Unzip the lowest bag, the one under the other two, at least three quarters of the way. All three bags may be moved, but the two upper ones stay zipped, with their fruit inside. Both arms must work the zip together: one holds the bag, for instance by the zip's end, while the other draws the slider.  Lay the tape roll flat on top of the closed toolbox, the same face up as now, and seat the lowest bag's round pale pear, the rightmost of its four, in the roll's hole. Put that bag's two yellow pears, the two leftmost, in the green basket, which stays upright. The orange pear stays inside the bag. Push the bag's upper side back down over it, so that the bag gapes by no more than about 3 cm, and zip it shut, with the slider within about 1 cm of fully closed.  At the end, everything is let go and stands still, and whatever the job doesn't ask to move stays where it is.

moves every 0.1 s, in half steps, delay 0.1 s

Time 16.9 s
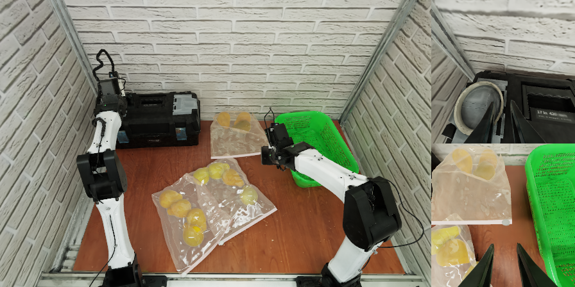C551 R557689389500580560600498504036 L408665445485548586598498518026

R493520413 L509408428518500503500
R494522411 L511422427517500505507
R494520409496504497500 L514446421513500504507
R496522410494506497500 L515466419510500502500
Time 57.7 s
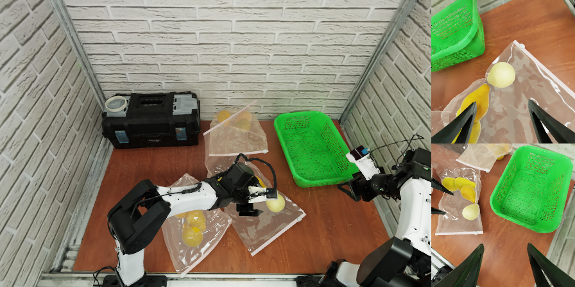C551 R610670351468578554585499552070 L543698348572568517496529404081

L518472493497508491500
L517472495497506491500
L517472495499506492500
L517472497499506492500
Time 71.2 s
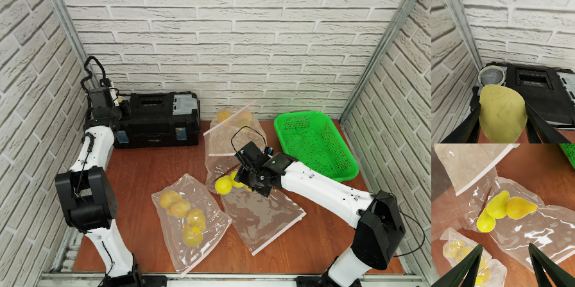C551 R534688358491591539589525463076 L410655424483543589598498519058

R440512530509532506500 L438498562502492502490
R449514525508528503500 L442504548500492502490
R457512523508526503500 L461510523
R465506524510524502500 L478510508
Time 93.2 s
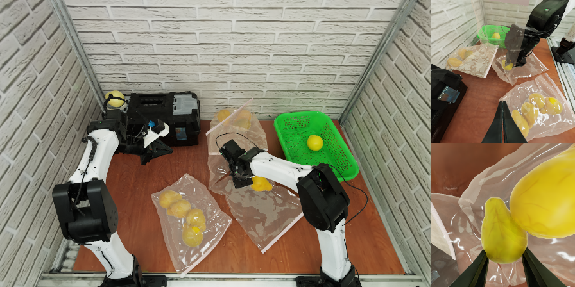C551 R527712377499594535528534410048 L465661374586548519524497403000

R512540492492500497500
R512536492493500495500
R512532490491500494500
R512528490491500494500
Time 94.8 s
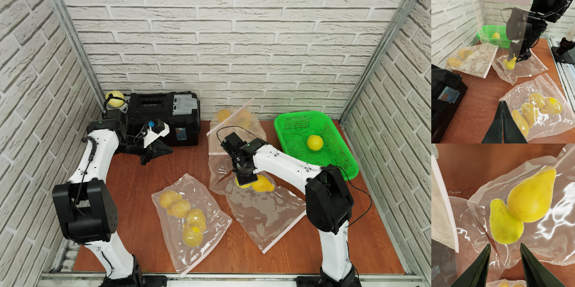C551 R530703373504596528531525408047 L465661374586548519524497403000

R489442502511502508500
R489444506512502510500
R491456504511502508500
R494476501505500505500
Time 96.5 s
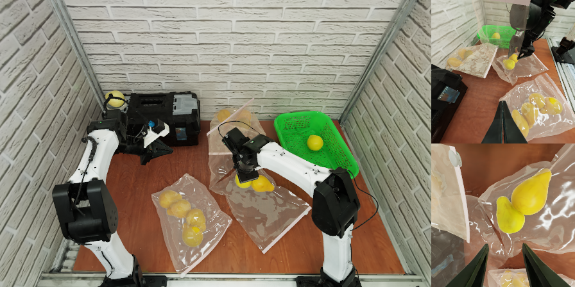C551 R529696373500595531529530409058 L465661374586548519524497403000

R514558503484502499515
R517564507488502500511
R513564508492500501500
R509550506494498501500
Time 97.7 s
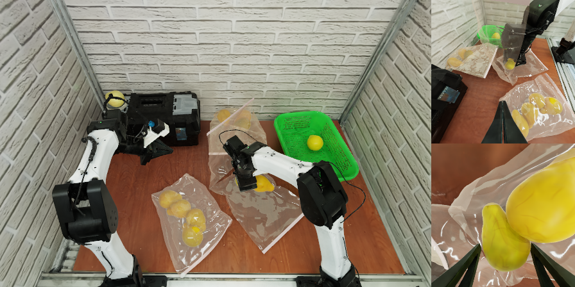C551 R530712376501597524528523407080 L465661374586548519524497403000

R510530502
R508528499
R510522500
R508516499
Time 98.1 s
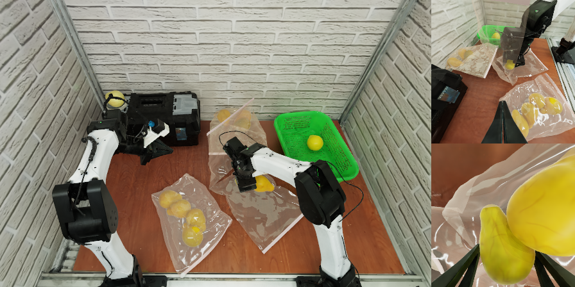C551 R530715376501597524528523407080 L465661374586548519524497403000

R509512497
R509512496
R511512496
R511512496
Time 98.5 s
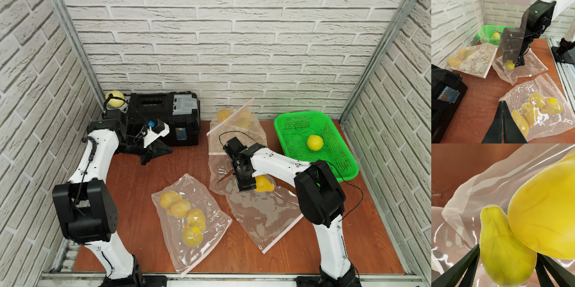C551 R530715377500597524528523407080 L465661374586548519524497403000

R509510497
R504506499
R500504498
hold
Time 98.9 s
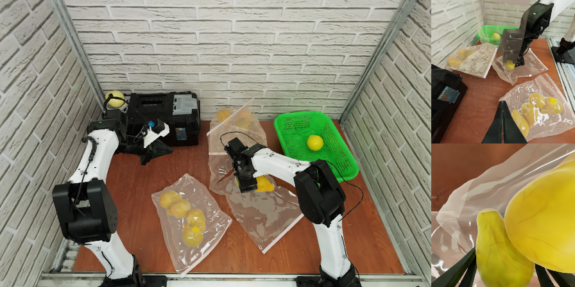C551 R531717376501597523528522407080 L465661374586548519524497403000

hold
hold
hold
R500500500500500500466
R500500500500500500466
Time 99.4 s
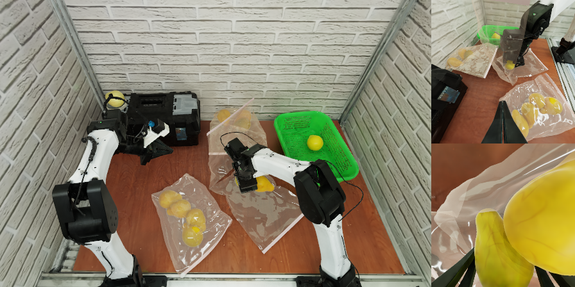C551 R531717376501597523528522407072 L465661374586548519524497403000

R500500500500500500482
R500500500500500500494
R500500500500500500494
R502500500500500500494
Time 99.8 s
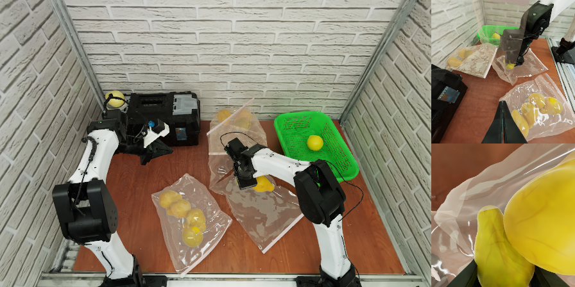C551 R531717376501597523528522407053 L465661374586548519524497403000

R502500500500500500504
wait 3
R500478498
R503458496
R503428494
R501400492
R499370492506500503500
R500350488507500505500
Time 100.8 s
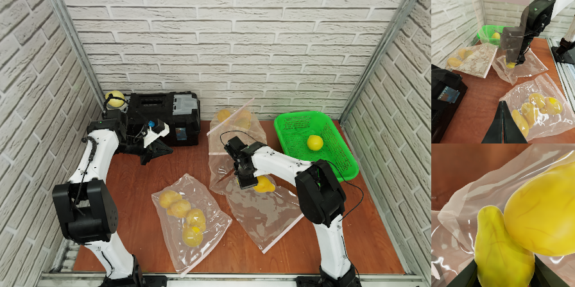C551 R532713375502598520529519406053 L465661374586548519524497403000

R502378488507502505500
R504416489506502503500
R504452487
R501468492
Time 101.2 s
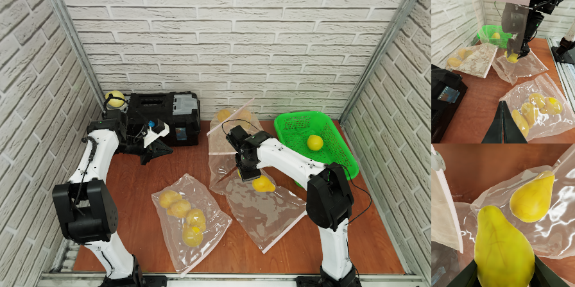C551 R533700375501598522528521406053 L465661374586548519524497403000

R496466497
R494466501506502503500
R493466503508502503500
R493472503508500503500
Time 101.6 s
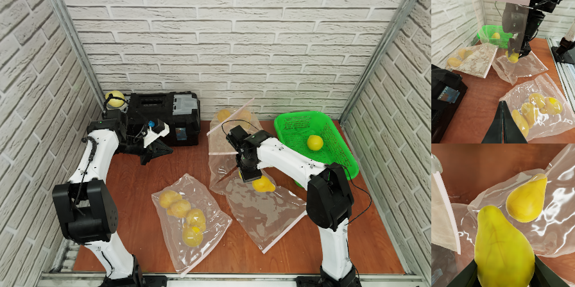C551 R533699374502598521528519406053 L465661374586548519524497403000

R498480502506500503500
R502488502
R502496502
R502502502
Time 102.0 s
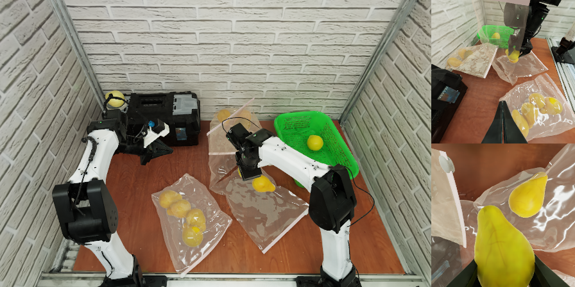C551 R532696374500597523528522407053 L465661374586548519524497403000

R502502502
R502502502
R502502502
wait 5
R524488514503490492500
R548474529507478485500
R548472529507476485500
R561462535507470483500
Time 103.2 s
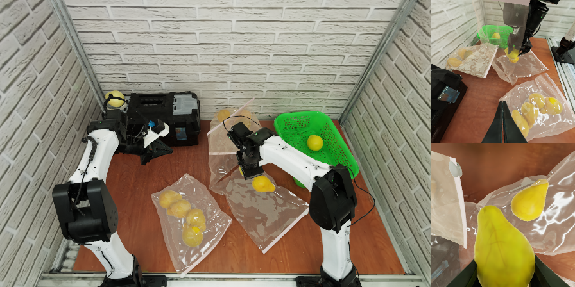C551 R535695376502597525533523408053 L465661374586548519524497403000

R565456534508464479500
R554460526508466481500
R562460528509466481500
R568462527508462479500
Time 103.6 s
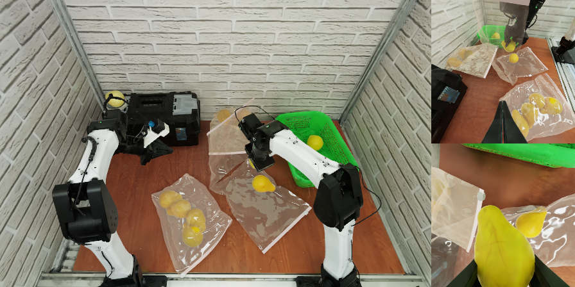C551 R545690382507596529546523414053 L465661374586548519524497403000

R563470524508466481500
R573476523508468481500
R577484522508468481500
R570492517505470483500
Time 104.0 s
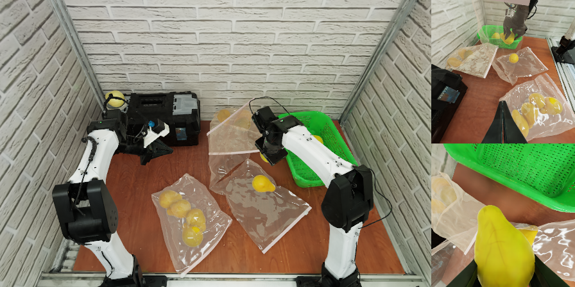C551 R556684385510594533559521422053 L465661374586548519524497403000

R576496518505472485500 L523500520
R576500518504472487500 L545500541
R578504516506474489500 L563500556
R580506517506474489500 L564500571
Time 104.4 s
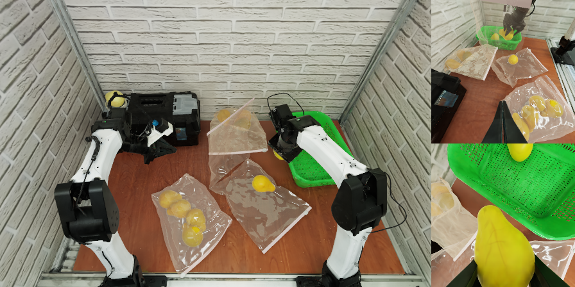C551 R569683388513592536568517429053 L469661375586548518522496403000

R578506516508474491500 L557500577500494500500
R574506518507472493500 L555498579502492500500
R550504515507476497500 L539498564502492500500
R550504517507476497500 L541498564502492500500
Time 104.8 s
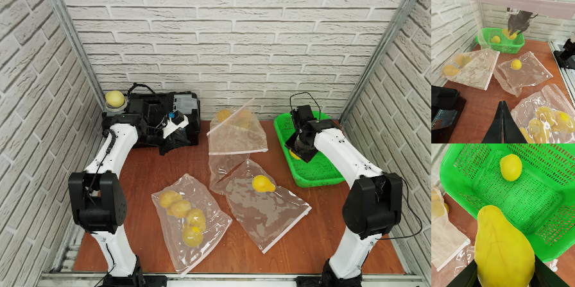C551 R585684389516591538574514434053 L480661384586548516521495402000

R554508518507474495500 L546498569504492501500
R566512516507474495500 L557498577504492501500
R550508515507478497500 L546500561504494501500
R545518520509478497500 L548498549504494503500
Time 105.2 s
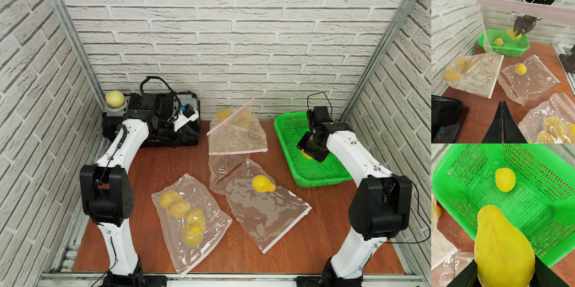C551 R596686390517590539579511440053 L488661391586548517522495403000

R542530526511476498500 L551494544504492503500
R530532524509478497500 L543492540504494503500
R523550529508482499500 L547492519504494503500
R508564536508486501500 L549492499501492504500
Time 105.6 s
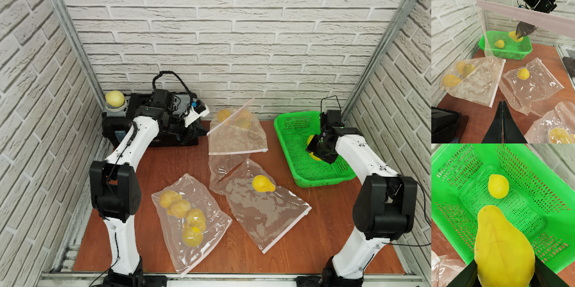C551 R605689391517589541583510445053 L496661395586548517523495403000

R498574534506488503500 L542492491503492505500
R494592533503492505500 L543488477503492507500
R492602535503492505500 L542474471507492505500
R490590531503494505500 L533466477509490504500
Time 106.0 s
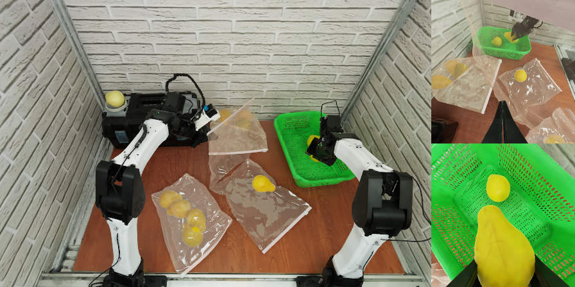C551 R606697394517588544585510448053 L504664391584552515524491403000

R489582526503494505500 L538472470509490506500
R490574521505494505500 L541484465508488510500
R491558517505494505528 L549498454506486513500
R492546513503494505528 L554504451503486515500
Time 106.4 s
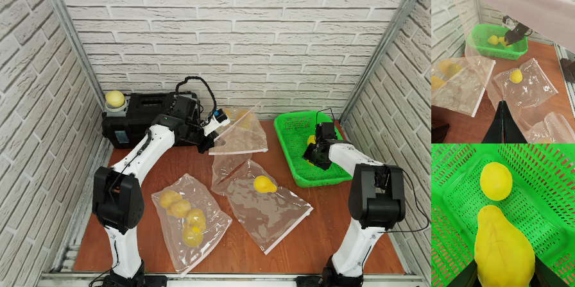C551 R606707396516588544585510448058 L511663383581556516525491404000

R490532510503494505517 L535496474506486509500
R491498496501496506500 L527498485509484508500
R491474480499496506500 L525502484508484510500
R494448468499496506500 L531508477506484511500
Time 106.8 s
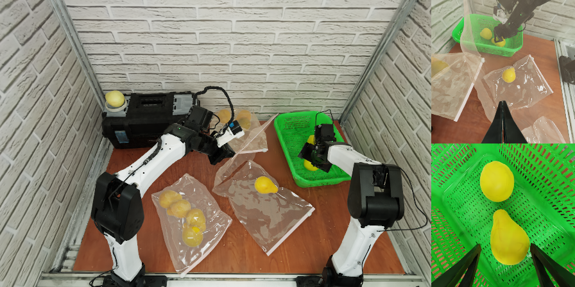C551 R606708397516588545585511448080 L518667374576563516528490404000

R494422466501496504500 L543512467506484511500
R496412467503496505500 L546518462506484511500
R497426471501494504500 L536516472506482511500
R497444473499492504500 L535518478506482511500
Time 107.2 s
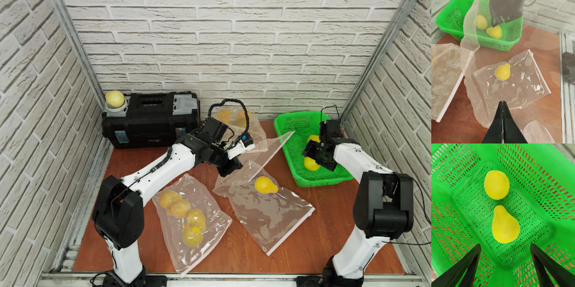C551 R606697392516588545585511448080 L525673365570570516531490405000

R495458473499488504500 L536522480506480511500
R492464474499486504500 L536528480506480511500
R492464474502478502500 L539538475504482513500
R493464472506468499500 L541546477504480513500
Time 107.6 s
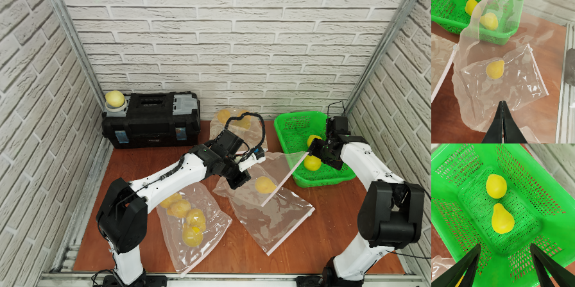C551 R607690388515588545587510451080 L531678357563576517535492407000

R492470474507464497500 L538550482504480513500
R490480466507460497490 L538566482501480514500
R486492463505456497490 L537576484499480516500
R486500465502458498495 L532570490499482514500
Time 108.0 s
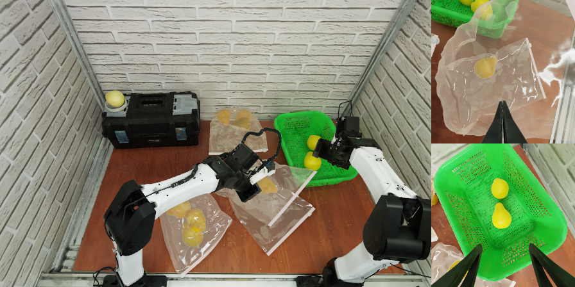C551 R608683383512586550593508463073 L538685349556581518540493409000

R484500463507452497494 L534572490501482514500
R483500458509448496494 L534572492502482513500
R479506447509442494490 L537578497503484509500
R476504451514440492493 L538580501505486507500
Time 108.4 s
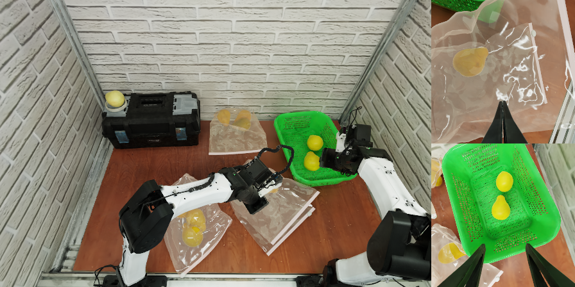C551 R609682375505585552598505481063 L542697343547586517544494410000

R472510450514436492490 L537576509505486505500
R469518450516436493493 L535576508506488503500
R465526447515436495493 L526552513506490501500
R459532446515436495500 L519526516509492497500
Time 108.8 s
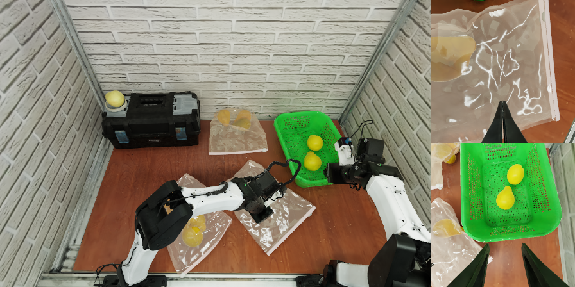C551 R608683365496583555600500506051 L547708341543589517547494412000

R455536445515436495495 L504486511511492494500
R454540443517438495500 L490460500512492490500
R459532460514450499500 L488456498512494490500
R459534458514454499500 L489434496515494486500
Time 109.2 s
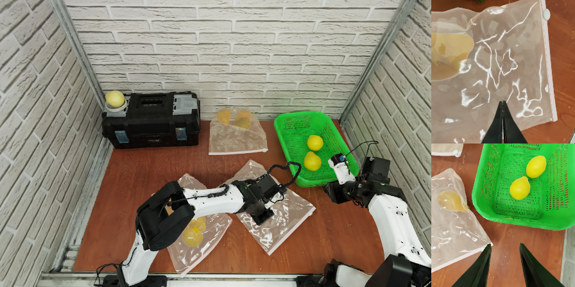C551 R604689354486582556595495530046 L546709340543588518548495412000

R457536456514456501500 L498416502518494481500
R457544445512458500500 L494416499516494481500
R462532461510466502500 L499434504515494484500
R463526467509468504495 L501444506513494486500
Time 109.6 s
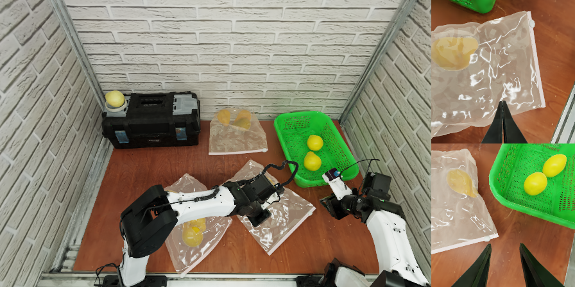C551 R601694346481580556589490545046 L543700337548585521548495412000

R467524470507472505495 L499454506512494488500
R467528468507474507500 L497458504512496488500
R467526470504476509500 L499454506512496488500
R466522475504478509500 L504454509512496488500
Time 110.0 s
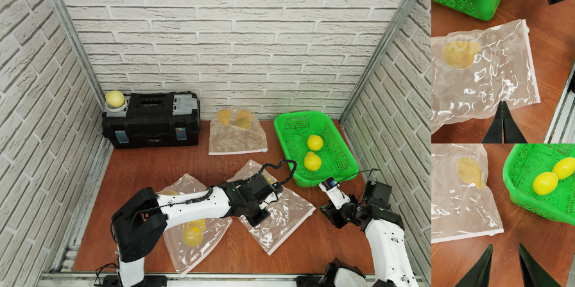C551 R599697342477580556584486553041 L542696336550584523548495412000

R467520478504480509500 L506458509512494488500
R469518480504482511500 L504462509512494490500
R471518480502484511500 L503464509510494490500
R473518481502484511500 L503462509510494490500
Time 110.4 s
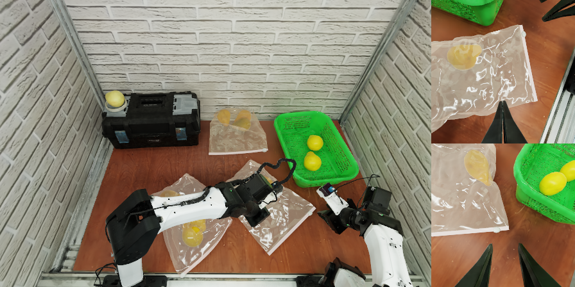C551 R598699339475579556580485558041 L542693335552582524548496412000

R471516480502486511500 L502464511510494490500
R474514485502488513500 L502470511510496492500
R475510491502490513500 L504474511510496492500
R477510494502492513500 L504478511509496494500
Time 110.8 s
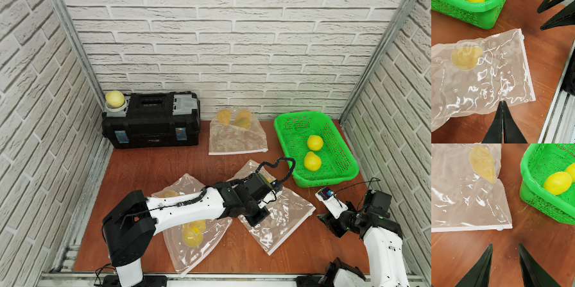C551 R597700337474579555578483560041 L541691335553581525548495412000

R477510494501492514500 L504478511509496494500
R477510494501492514500 L506478511509496494500
R480506496502494513500 L506478511507496493500
R486502499501496508500 L506484509505496493500
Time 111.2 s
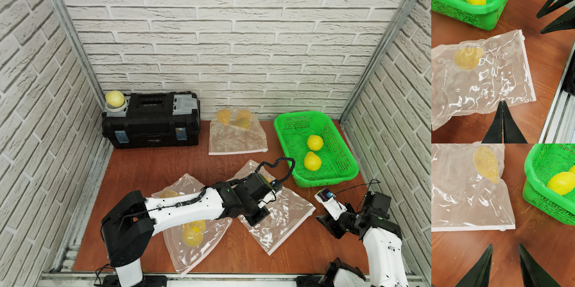C551 R595701336471578555577486562041 L541690335554580527548497413000

R492500501 L505492505503498496500
R496500501 L502498502
hold
hold
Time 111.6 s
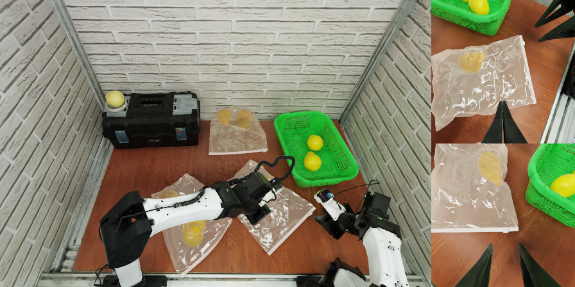C551 R594701336468577555577488563041 L542688336555578529549497413000

hold
R501518508
R501536516
R500544520500502498493
R504540525503504496493
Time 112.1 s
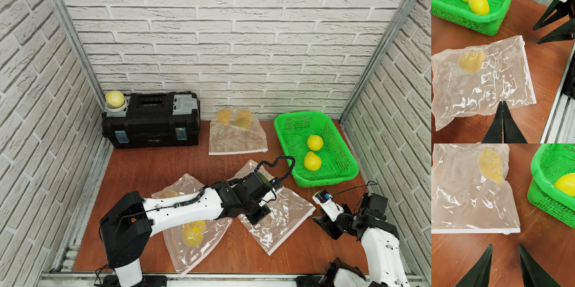C551 R593705337466577554576489564039 L542688336555578529549497413000

R508522526505504495500
R509512528507506493500
R507510528505506493500
R504514523503504492500
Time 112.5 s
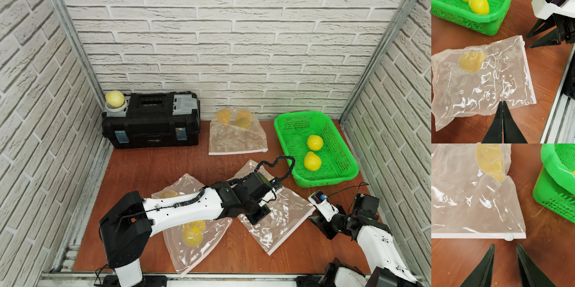C551 R592710339465577554576490564034 L542688336555578529549497413000

R507510518501506494500
R509508518501506494500
R507508518501506494500
R503512517501506494500
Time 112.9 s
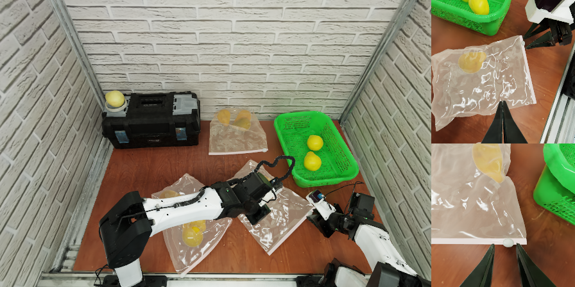C551 R591712341465577554576490564034 L542688336555578529549497413000

R504512513501506494500
R508506512501506494500
R510502510501506494500
R510500510501504494500
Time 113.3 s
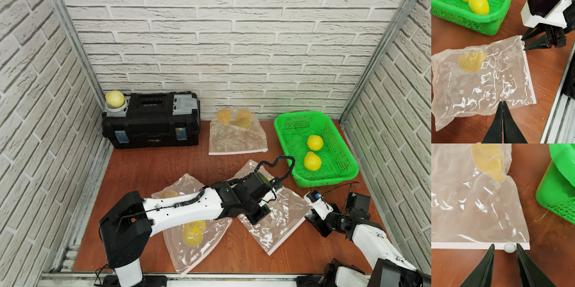C551 R590713342465577554576490564034 L542688336555578529549497413000

R509500508501504494500
R509500506501504494500
R509500506501504494500
R508500503
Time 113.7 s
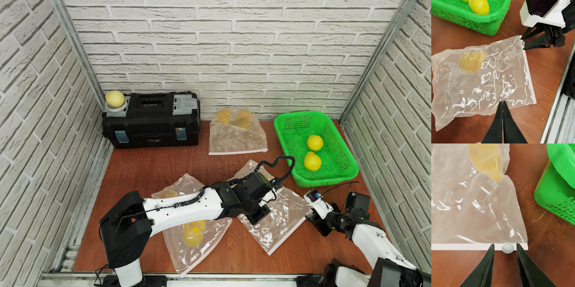C551 R591713342467577554577489563034 L542688336555578529549497413000

R504498503
hold
hold
hold
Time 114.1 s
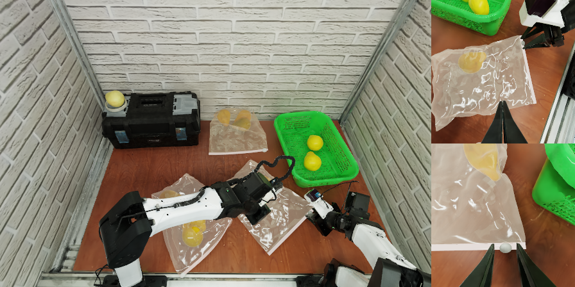C551 R591714343469578555578488562034 L542688336555578529549497413000

hold
hold
hold
hold
